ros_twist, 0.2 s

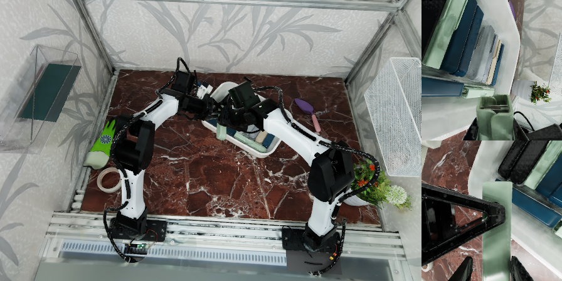R 376 21 155, 33 48 -81, 1 -86 -50, 35. L 426 35 137, 9 -86 -50, 1 -50 87, 28. Camera -134 45 950, 47 2 -88, 6 -100 1

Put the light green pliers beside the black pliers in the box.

right_twist: {linear: {x: 0.003, y: -0.002, z: -0.003}, angular: {x: -0.02, y: -0.01, z: -0.03}}
right_gripper: {position: 0.014}
left_twist: {linear: {x: -0.004, y: 0.002, z: -0.002}, angular: {x: 0.00, y: 0.00, z: 0.00}}
left_gripper: {position: 0.018}
